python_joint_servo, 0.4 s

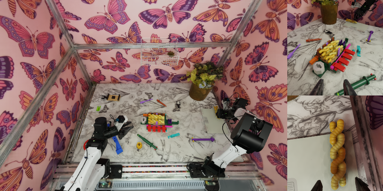R joints -35 102 62 -24 -12 -24, 355 -508 59, 49 -8 -87, -16 -99 0, 44. L joints -5 44 20 -4 53 22, 220 150 179, 47 -84 -28, -87 -49 2, 32. Camera -120 61 885, 63 1 -78, -1 -100 -2
right.servo_j([-0.611, 1.778, 1.087, -0.412, -0.207, -0.416])
right.gripper.move(0.044)
left.servo_j([-0.081, 0.776, 0.351, -0.077, 0.917, 0.390])
left.gripper.move(0.032)

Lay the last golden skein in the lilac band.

right.servo_j([-0.603, 1.825, 1.079, -0.350, -0.201, -0.403])
right.gripper.move(0.045)
left.servo_j([-0.080, 0.778, 0.355, -0.082, 0.916, 0.394])
left.gripper.move(0.031)
